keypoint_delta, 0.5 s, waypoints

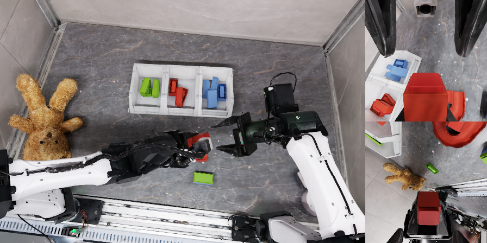R 109 660 237, -78 61 9, 25 45 -86, 55. L 48 705 243, 72 50 48, 25 45 -85, 31. Camera 878, 1 92 39, 100 -2 0

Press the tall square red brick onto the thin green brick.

R479515502499498503502503496 L500500500496495511503506489
